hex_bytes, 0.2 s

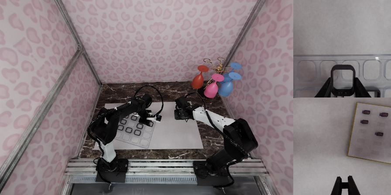R 197 804 436, -5 92 39, 100 5 3, 12. L -21 815 389, 32 94 -13, -31 -2 -95, 37. Camera 887, -4 79 61, 100 5 0

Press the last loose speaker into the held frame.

7D88DF79E7CD6DF874FFF94D7CA8857F77F07D8FFF
